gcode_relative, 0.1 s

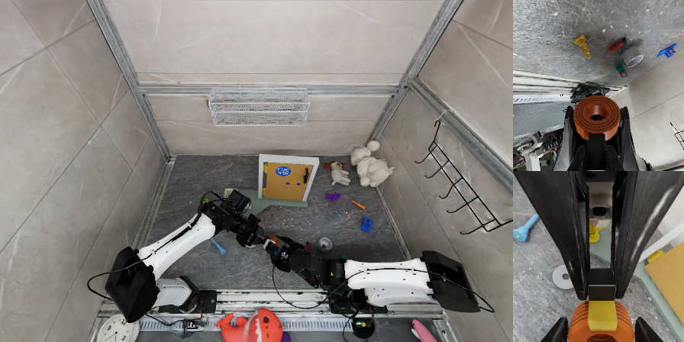R 162 -7 149, 69 58 -43, 72 -52 46, 54. L 167 29 182, -14 -74 -65, 72 -53 45, 13. Camera -120 63 901, 64 0 -77, 0 -100 0

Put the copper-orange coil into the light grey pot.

T1 G91 G1 X-6.0 Y-6.7 Z2.5 A-0.2 B0.2 C-0.3 S52.6
T2 G91 G1 X0.0 Y0.0 Z0.0 A0.0 B0.0 C0.0 S0.0
